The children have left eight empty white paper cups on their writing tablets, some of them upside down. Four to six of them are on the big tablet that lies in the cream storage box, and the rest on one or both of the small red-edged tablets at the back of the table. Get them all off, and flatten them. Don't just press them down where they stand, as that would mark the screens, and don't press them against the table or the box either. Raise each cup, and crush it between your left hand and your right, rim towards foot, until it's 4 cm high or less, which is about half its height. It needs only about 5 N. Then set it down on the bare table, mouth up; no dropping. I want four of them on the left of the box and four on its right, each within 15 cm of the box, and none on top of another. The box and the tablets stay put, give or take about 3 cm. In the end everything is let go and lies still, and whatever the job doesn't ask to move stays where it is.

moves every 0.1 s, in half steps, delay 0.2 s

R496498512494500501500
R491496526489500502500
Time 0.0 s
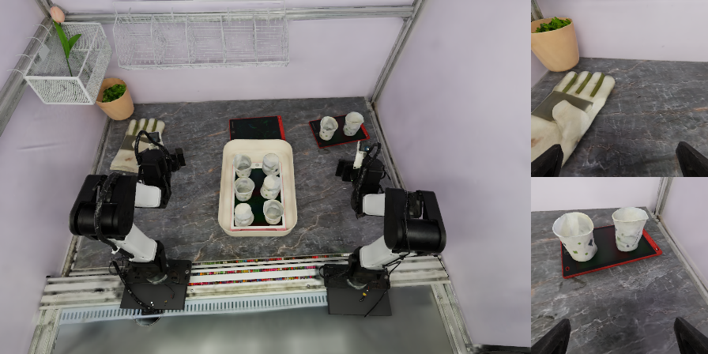C560 R582704389507543590600499493092 L414701396478535591597502523092

R482488554478500503500
R473482575469500504500
R475492562469500504500
R478510551461502505500
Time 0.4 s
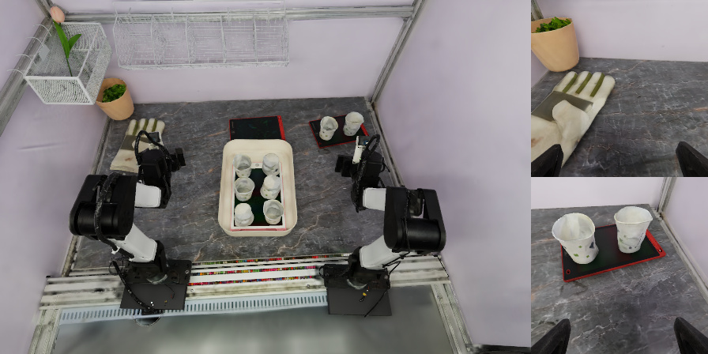C560 R580701397505549587600499495092 L414701396478535591597502523092

R478524546452504506500
R475520549454504505500
R472508554456502504500
R472510549452502504500
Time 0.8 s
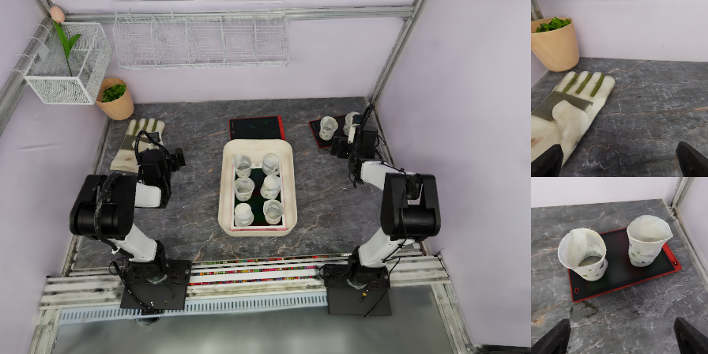C560 R576699410503562578600501495092 L414701396478535591597502523092

R476514545454504505500
R478514536456504504500
R480518520460502502500
R483518515463502502500
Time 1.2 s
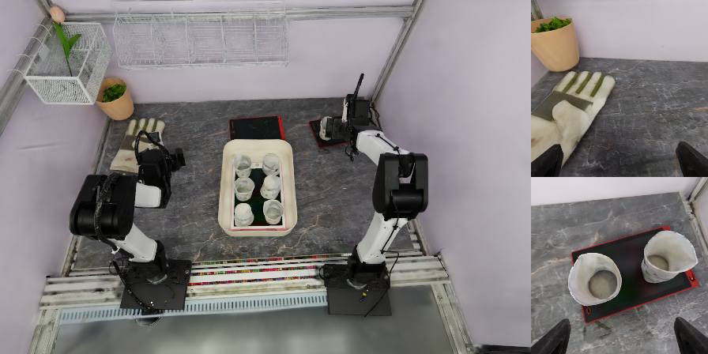C560 R572697421501575567600503495092 L414701396478535591597502523092

R486514509469502501500
R486512505473502502500
R487510500479502501500
R489510502482500501500
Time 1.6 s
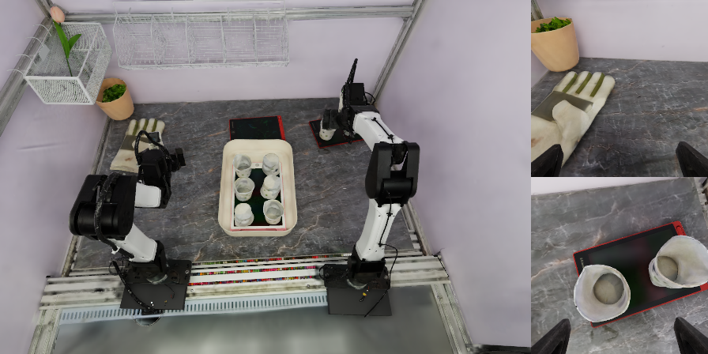C560 R570697426501583556600503494092 L414701396478535591597502523092

R488508503484500501500
R487506507486500502500
R486504509487500500500
R487502507489500502500
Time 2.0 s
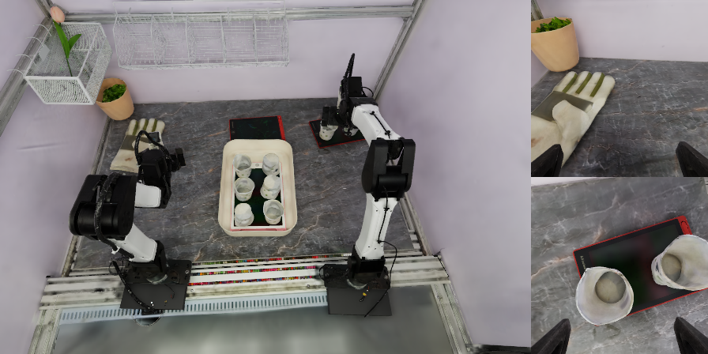C560 R569698428501586550600503494092 L414701396478535591597502523092

R489504502490500500500
R492506497492500501500
R494506495494500501500
R492506497
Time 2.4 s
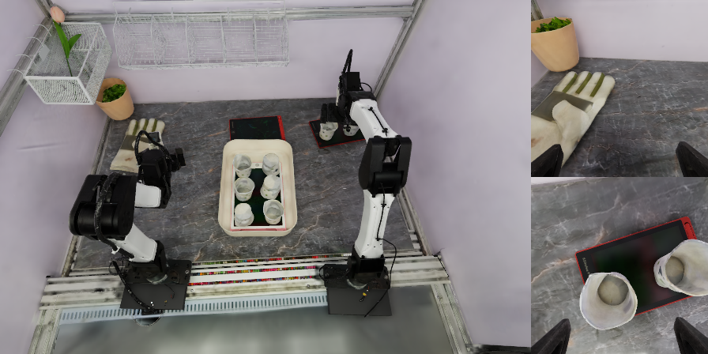C560 R568698429500588548600503494092 L414701396478535591597502523092

R493504500
R493504500
R494504501
R496502502
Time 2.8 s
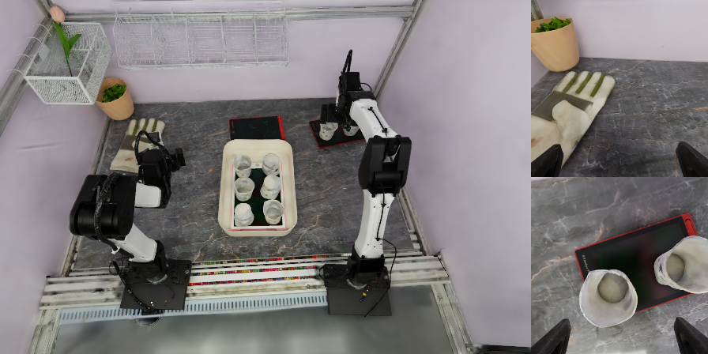C560 R568698429500588547600503494092 L414701396478535591597502523092

hold
R499496502
hold
hold
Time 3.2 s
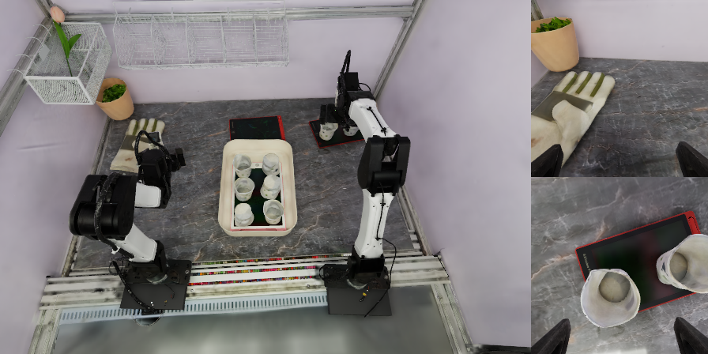C560 R568698429500589546600503494092 L414701396478535591597502523092

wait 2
R496504502
R490510503
R488514503
R488518503
R491522506
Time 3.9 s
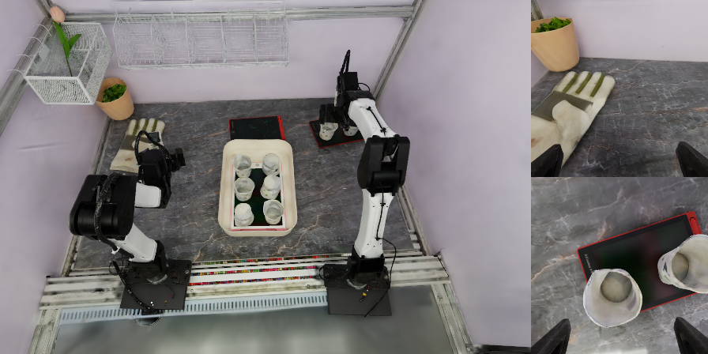C560 R566699429500589546600503494092 L414701396478535591597502523092

R494522505
R498522503
R502520501
R504518501
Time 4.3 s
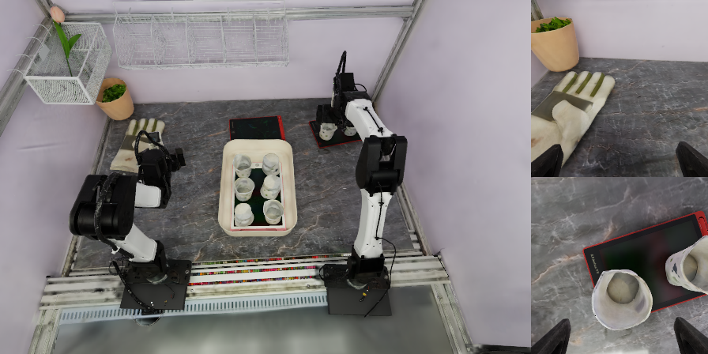C560 R564700429499589546600504494092 L414701396478535591597502523092

R506516499
R506516499
R504514498
R503510500
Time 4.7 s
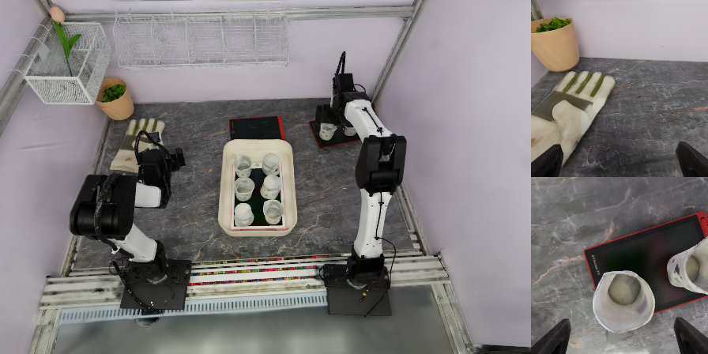C560 R564701429499589546600504494092 L414701396478535591597502523092

R502502501
hold
hold
hold
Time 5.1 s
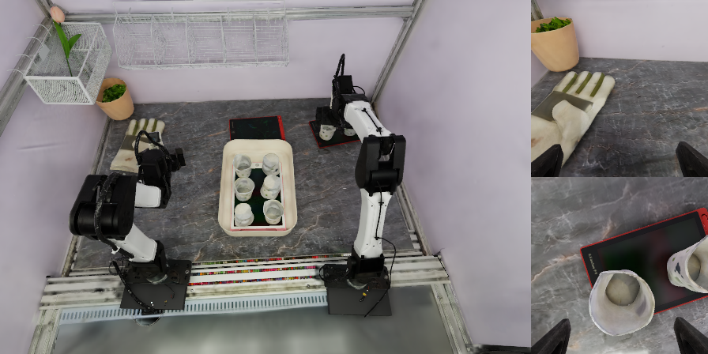C560 R565702429500589546600503494092 L414701396478535591597502523092

R501512506
R502524511
R502530514
R502522511
R502514511
R503508512
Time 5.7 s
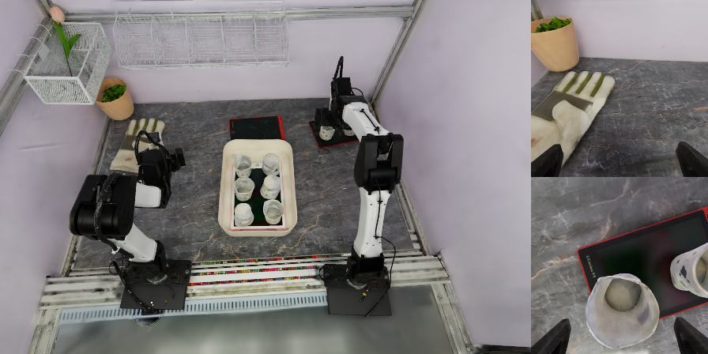C560 R565707431500589545600503494092 L414701396478535591597502523092

R503508512
R505510514
R505510514
R505508514
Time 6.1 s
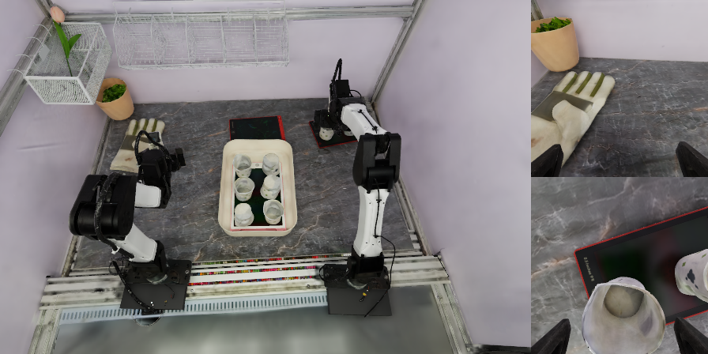C560 R564709432500589545600503494092 L414701396478535591597502523092

R503500512
R502492511
R503490510
R501488508
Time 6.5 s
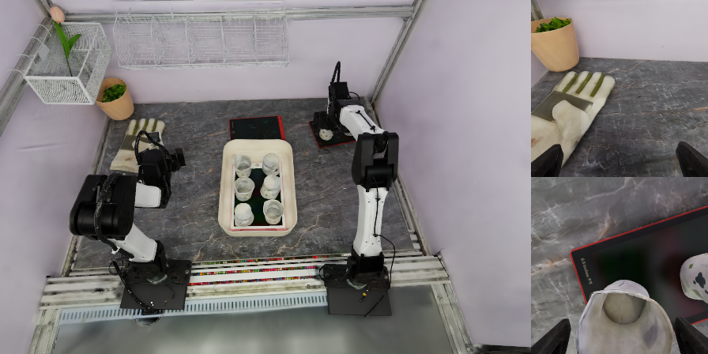C560 R564712432501589545600503494092 L414701396478535591597502523092

R502490507
R502490507
R502490507
R501490506
R499492504
R499494502
hold
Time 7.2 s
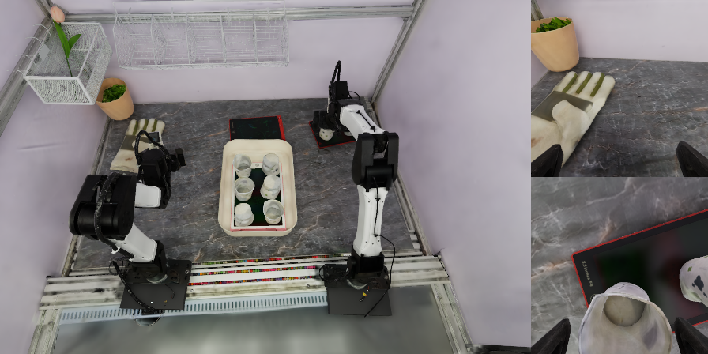C560 R564711433500589546600503494092 L414701396478535591597502523092

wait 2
R502498501500500500466
R502498501500500500466
R500498500500500500482
hold
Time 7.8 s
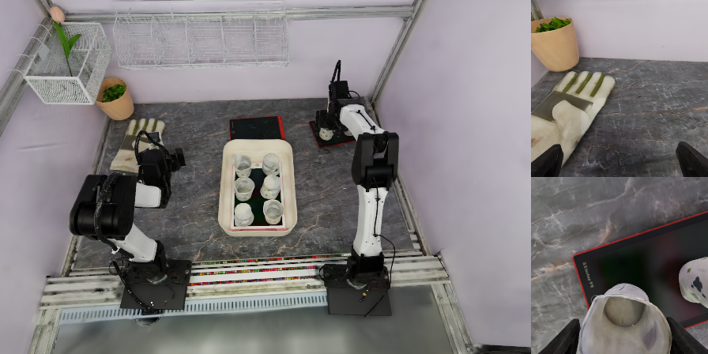C560 R564710434500588547600503494061 L414701396478535591597502523092

R501504498
R501504498
R494490491497500500507 L503488500499502494500
R487474485 L506476499497504490500
R473436472498500509500 L513444500495510476500
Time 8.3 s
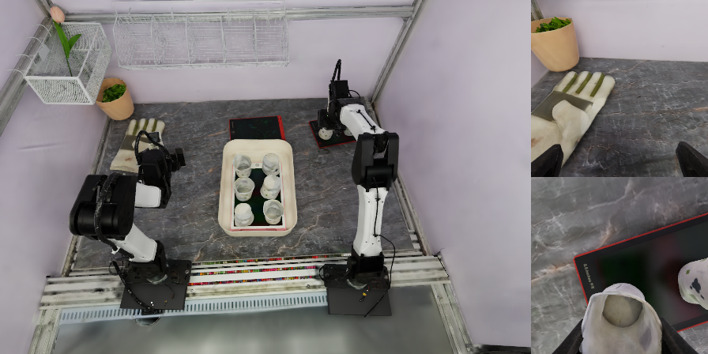C560 R564710434500588547600503494061 L414701396478536591597502523092

R462400464501500516500 L519414502494516465500
R461372462504500521500 L526420499492518461491
R455356466508500526500 L535452494484520462491
R457360467507500528500 L541490486475520463495
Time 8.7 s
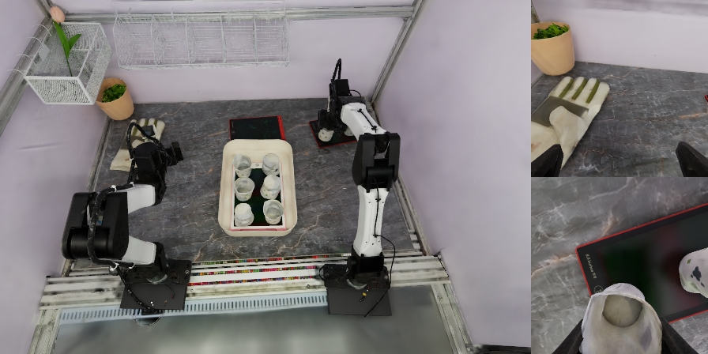C560 R562705430497590543600506494061 L415686397487534593598490518088

R464402468503502522500 L534510485476516472500
R466416462499502522500 L537500485483514472491
R464416458496500525500 L543490487489514469491
R459396458499500527500 L548480489491516466495
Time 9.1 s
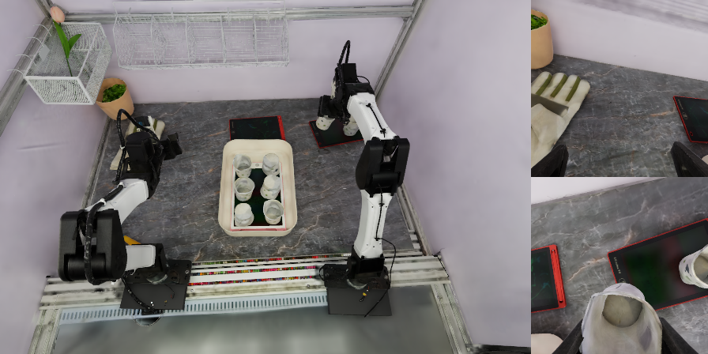C560 R559689428488587547598517494061 L420686395500545589597477512079

R465406466503500522500 L541476496495512474500
R458412453503500530500 L553474493494516468492
R448418443501500538500 L566476490492518461492
R434438432501500548500 L583470487492522454487
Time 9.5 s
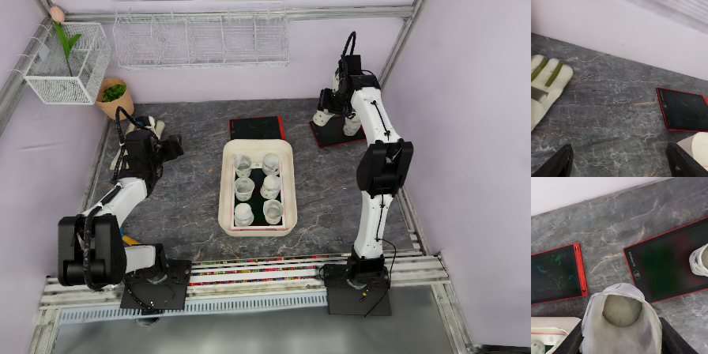C560 R555679426479585547596527494061 L425686394510549587593464509071

R425458427500498556500 L588466487492524448491
R418474430502498560500 L589466485490526447487
R414472442508498562500 L588464484491526446491
R413468449511500564500 L591464484490526444487
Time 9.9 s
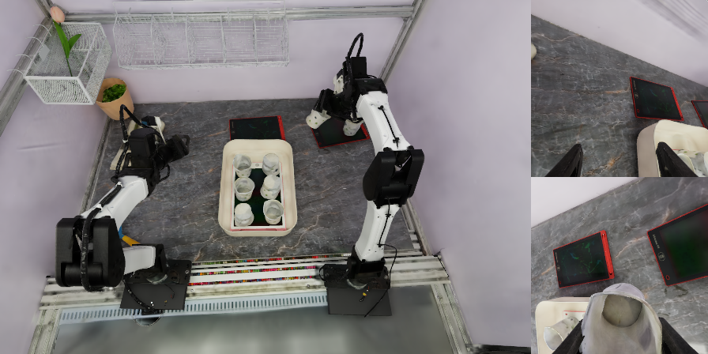C560 R547675415461580545587548491061 L437684392530549582583444503055

R414460452514500564500 L591464484490526444491
R414454454516500565500 L592462485490526444487
R414452454517498563500 L590462488491526446492
R415452453516498565500 L590462488491526446488
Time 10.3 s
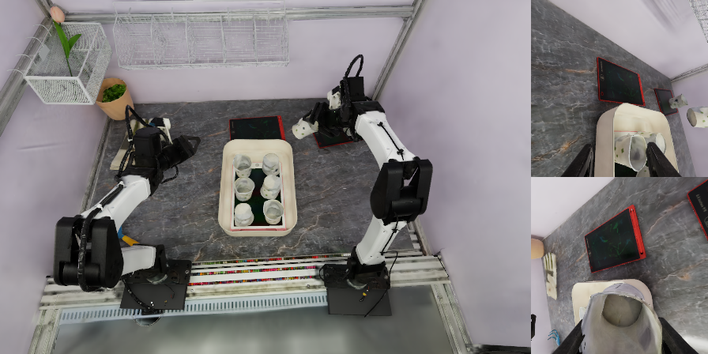C560 R537677405441567546571570489061 L450682388551544574566425500038

R418452453516498565500 L588460490492524444491
R421450452517500566500 L588462487492524444487
R424448452517500566500 L586466483492524444491
R424444452519500565500 L585468482491526446490
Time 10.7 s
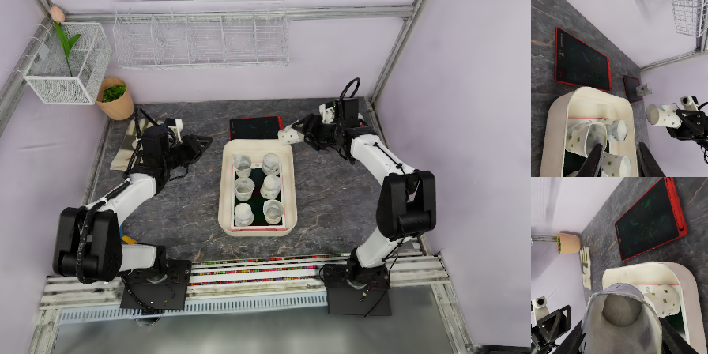C560 R526679396426548547549587489061 L463679387568533565545410499022

R430438457520500563500 L578466484492524448494
R449434468520500550500 L560464488496518459500
R459432474519500545500 L550466490499514464500
R469436479518500539500 L544470491501512468500
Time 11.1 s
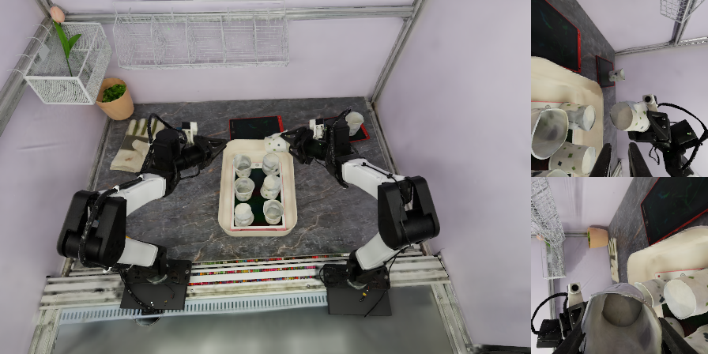C560 R516680389417528549525596489061 L475677385581520555522403503013

R471452473516500535500 L542476492501512473500
R475464473513500530500 L534482491500512477500
R479472479509502524500 L529480492502510481500
R485478486507502518500 L520482493504508485500
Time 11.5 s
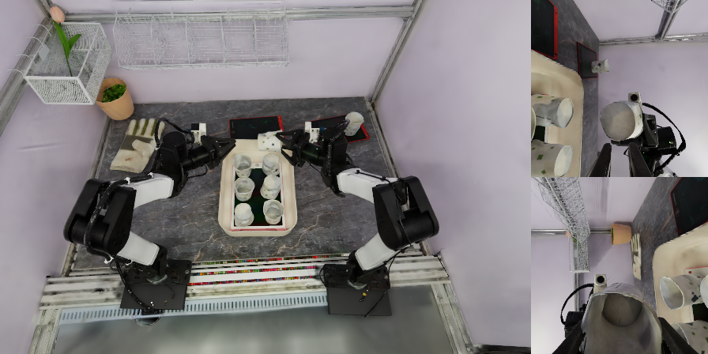C560 R512675386414512549510599494061 L481675384585511551510401504013

R490484487506502515500 L520486493503506487500
R491488488505502514500 L520488493503506490500
R489496484503502512500 L523492493501506488500
R488496483503502512500 L522494494501506488500
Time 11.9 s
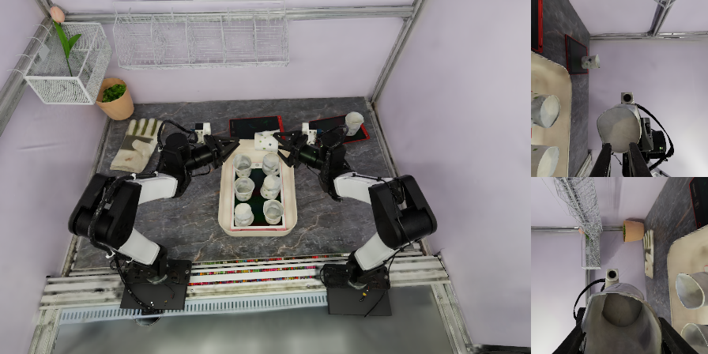C560 R510673384413505549503600497061 L484674384587506549504400504013

R493494487503502510500 L515494497502504491500
R497494490504504508500 L510492497502502494500
R499494494502504507500 L504490498
R499498492 L504492498
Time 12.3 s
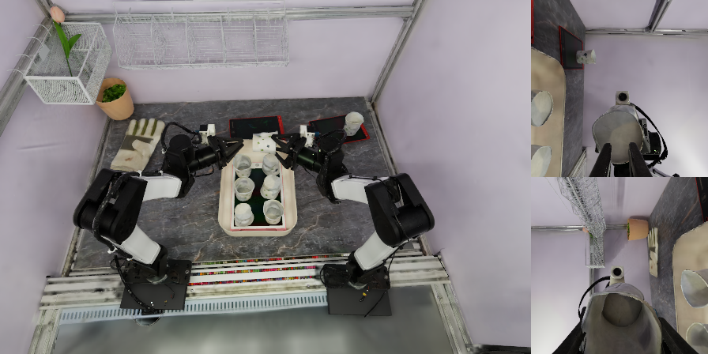C560 R508673383413501549500600497061 L487674383588503547500400506013

R499500492 L502494497
R499500492 L504494498
R498498493 L501496498
R500496497
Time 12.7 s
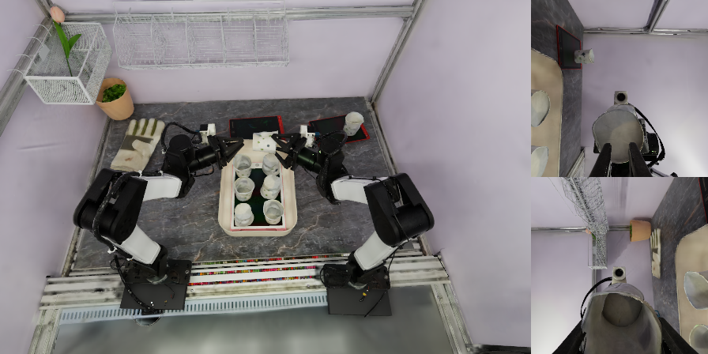C560 R508673383413500550498600497061 L487673383588502547499400505013

R501496498
hold
L500504500
L500504500
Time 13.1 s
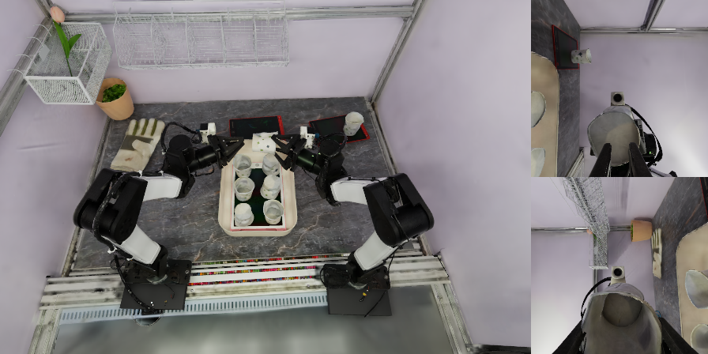C560 R508672382414499551497600497061 L487672383588501547499400504013

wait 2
R486500495 L513502493
R476498489 L524502488
R468498486 L531502486
R473498489 L524500491
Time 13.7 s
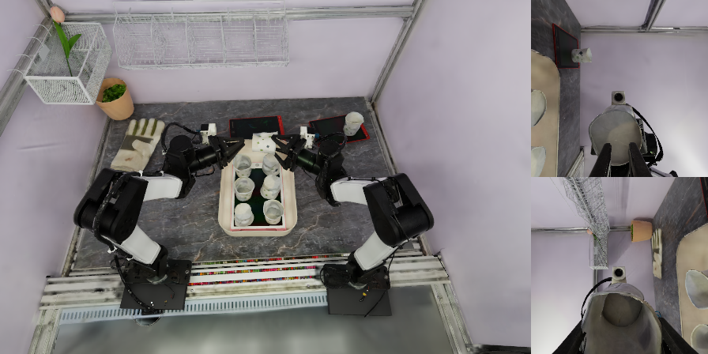C560 R507672382414499550497600497061 L489673382589501546499400504013

R481500495 L515498497
R477500490 L520498490
R474498485 L525498484
R469498481501492498500 L531498479502508501500
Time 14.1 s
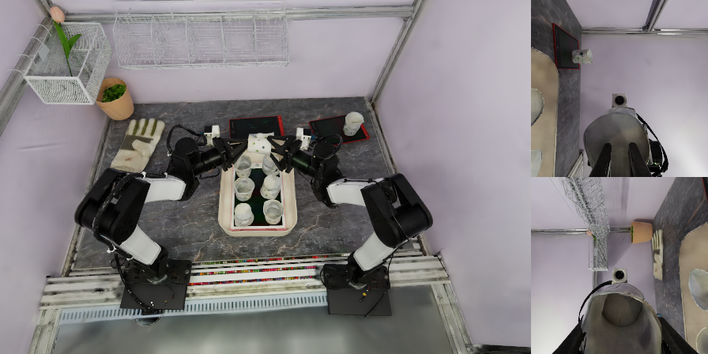C560 R505673382416499554497600497061 L490673383586502550499400504013

R464498478501490498500 L536498472502512501500
R465498476501488498500 L535496471502514501500
R469498479501488498500 L531496473503514500500
R473498479501488498500 L527496475503514500500
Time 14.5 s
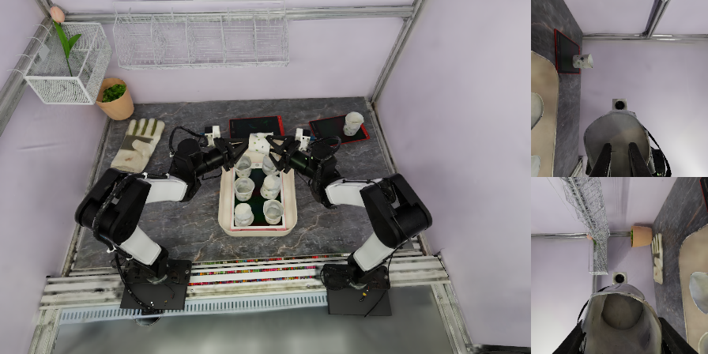C560 R504673382417499556497600497061 L492673383585502552499400504013

R473498479501486498500 L524496475502514501500
R473498479501486498500 L525496474502514501500
R473498479501486498500 L525496474502514501500
R476498482501486498500 L521496479502514501500
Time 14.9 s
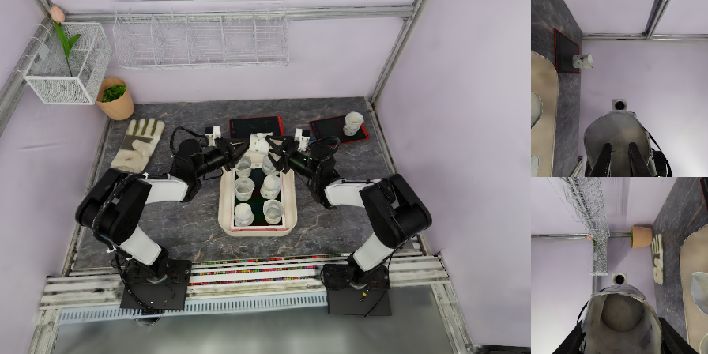C560 R503673382417499556497600497061 L492673382585502552499400504013

R481498485501488498500 L515498484502510501500
R486498489501490498500 L508496489502508501500
R490498493501492498500 L505496494
R494498495 L501496498
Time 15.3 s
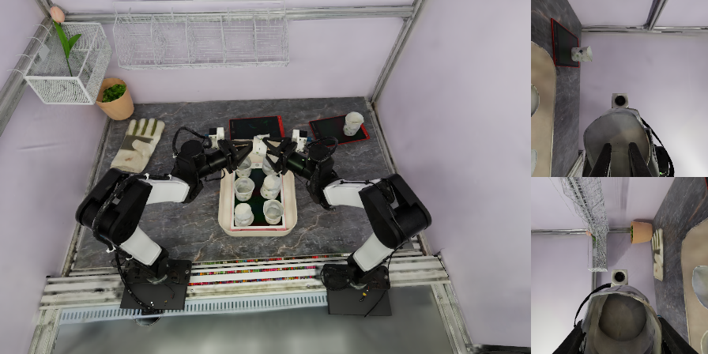C560 R501673380415500553498600497061 L495673380588502548500400504013

R496496499 L499496502
R499496502 L499496504
L498496506
R502496501 L498494506
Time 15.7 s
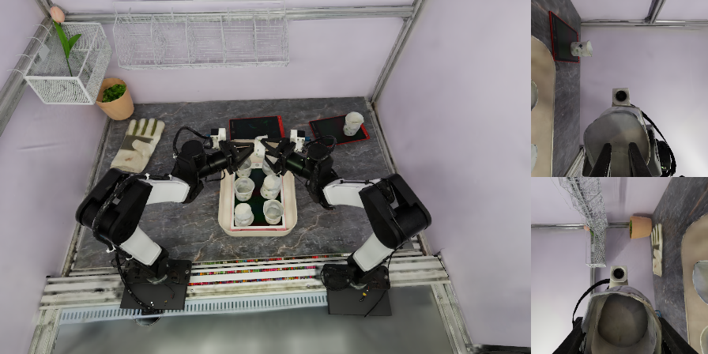C560 R500673379414501551499600497061 L495674379589502546500400504013

R502496501 L498494506
R502496501 L498496506
L498496506
L498496506
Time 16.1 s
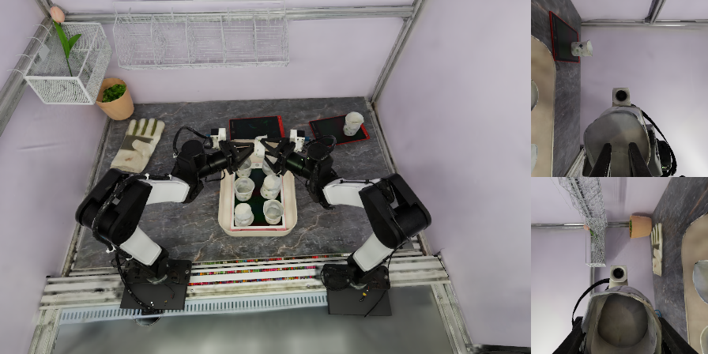C560 R500673379414501551499600497061 L496674379589502546500400504013

L496496505
R517498501 L489496504
R531500499 L482496504
R554508488502500491500 L463498499502498501507
R579516479502500481500 L442502496502498507507
R588530467504502465500 L438510485507500520512
R593546468502508454500 L444524475507502533509
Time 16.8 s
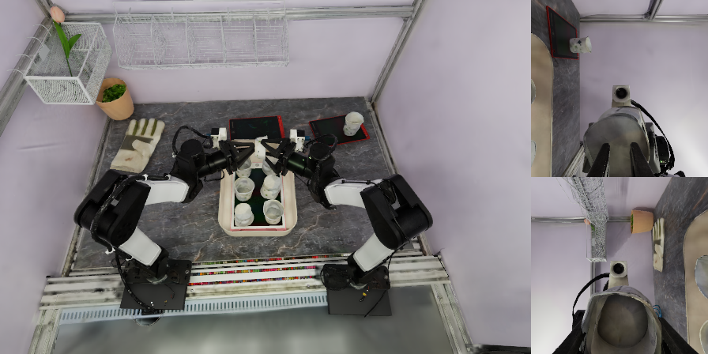C560 R502671375410501544500600500061 L494671378590502544501400503019

R585568462500506444500 L463538459507506543513
R582588459496506439500 L473552457506508552509
R584602459491508436500 L477560457505506556513
R587606456491508433500 L479558459506506558509
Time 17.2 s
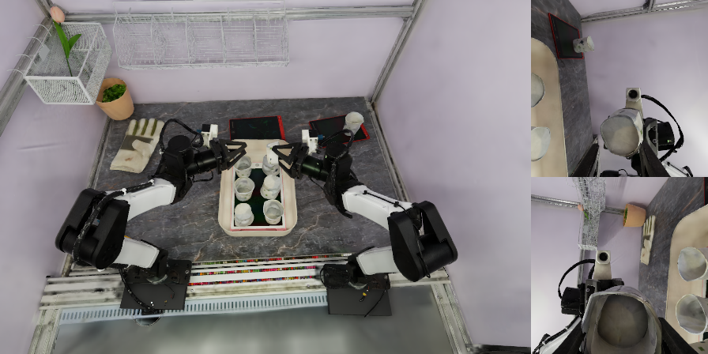C560 R511670368410512542518598511061 L489670372591512540516401493035

R588606451491508433500 L479556459508506559513
R592602452492510431500 L476556459509504560509
R594598453495510431500 L474558462510502563513
R596592453496510429500 L471558463511502564509
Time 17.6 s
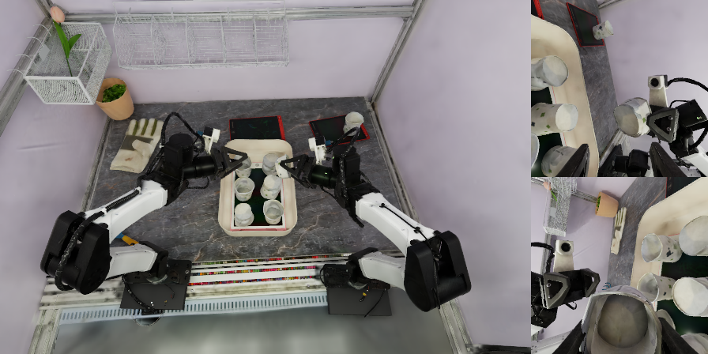C560 R519677360415534540542589515061 L489673363589531533538409484052

R596586453498510430500 L467556465511500564513
R598580454499510429500 L465554466514500564509
R599576452501510430500 L463552466514500564513
R600576451502510428500 L461550468514500564508
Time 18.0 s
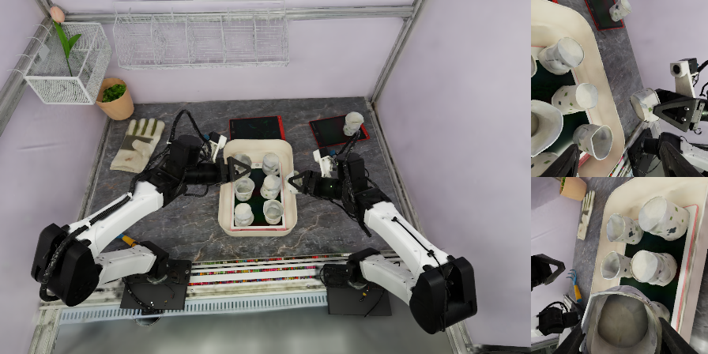C560 R527685351425554539564574520061 L489676354581551530558423473069

R602574449502510428500 L459546471516498565512
R601576446500510427500 L459544471517498563509
R602582442496510426500 L458544473519498565512
R605588442497510425500 L455542476520496563507
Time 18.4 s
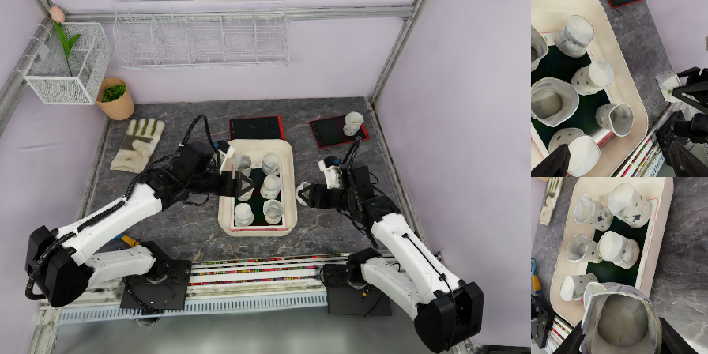C560 R535689344441568543580553526061 L489680345568568528573443462085

R597606448495510424500 L453550479521496564500
R587618456495512424500 L453560482521494564500
R575596474496516439500 L454554500517490551500
R567586491499520452500 L456554509516488542500
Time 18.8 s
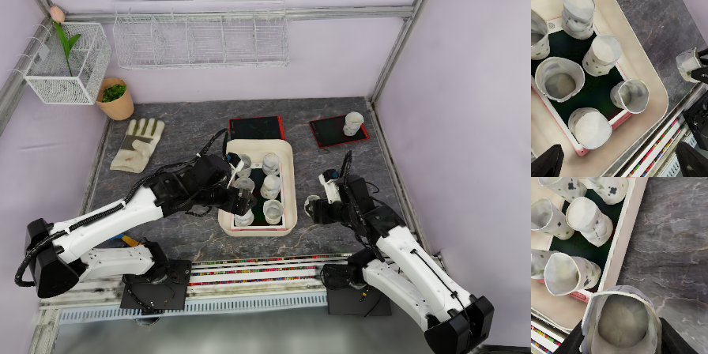C560 R541698336458580542589529534061 L487684336551581529580467450091

R561574506502524461500 L458546516516486535500
R552574507503524467500 L466548509514490531500
R544564508503520472500 L467552507511490531500
R543550513507522478500 L463552509508488529500
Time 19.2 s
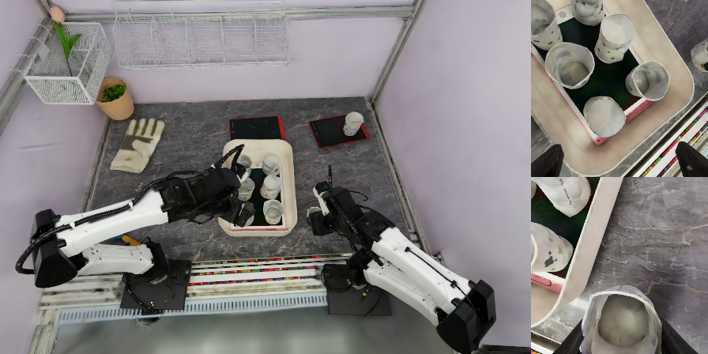C560 R543709333471587540592514535061 L486688334541585533583481447091

R542538514507522480500 L463546512508488526500
R540532513508520483500 L465542513507486523500
R542532512507520485500 L466540512507486520500
R542536507504520485500 L466542512507488520500
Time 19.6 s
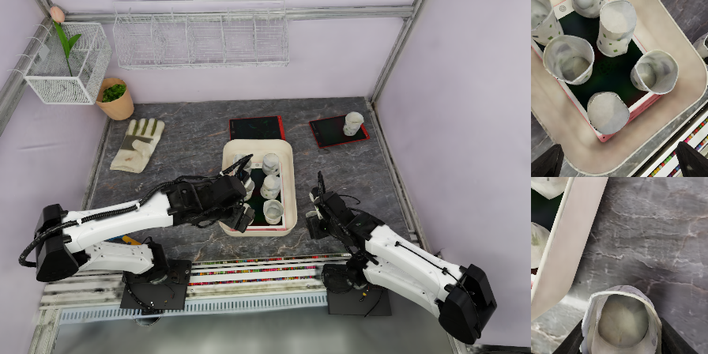C560 R543714334476588541593510535061 L485691333535587535583488445091

R544538506502520484500 L466542512505488519500
R542538504502518484500 L466540512505488519500
R544534506504518485500 L469536511507488518500
R544526506504518485500 L469532514505486516500
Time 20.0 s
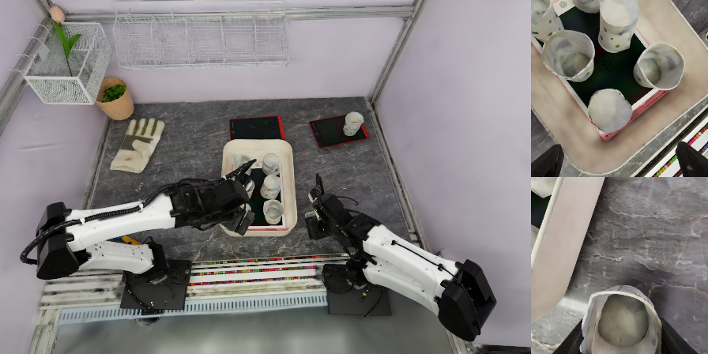C560 R543717334476588541593509534061 L485694332533588535583492444091

R544522506504518485500 L469530517506486515500
R545520504504518485500 L468530519505484514500
R546520502502518484500 L469528517505486514500
R546522502501518486500 L469528517505486514500
